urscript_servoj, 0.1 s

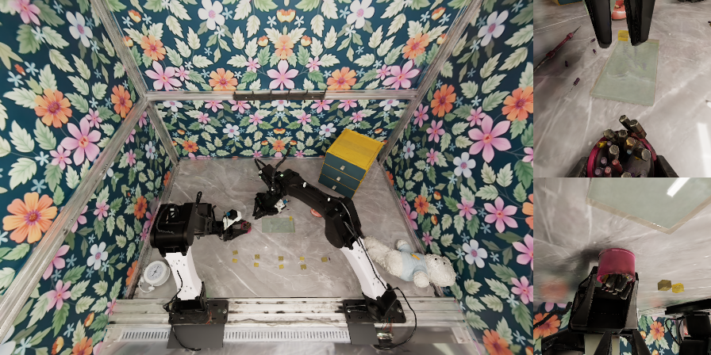R joints 41 139 126 -64 -36 108, 332 111 97, -25 58 -78, -90 -43 -3, 14. L joints 3 113 41 6 69 65, 317 168 27, 19 -92 -35, -98 -21 1, 45. Camera -113 62 906, 63 0 -78, 0 -100 -1
servoj([0.7134, 2.4285, 2.2052, -1.1117, -0.6346, 1.8933]) # right
rq_move(217) # right
servoj([0.0481, 1.9779, 0.7091, 0.1090, 1.1957, 1.1268]) # left
rq_move(131) # left

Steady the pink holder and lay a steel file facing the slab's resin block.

servoj([0.7300, 2.4559, 2.2002, -1.0815, -0.6523, 1.9309]) # right
rq_move(220) # right
rq_move(148) # left
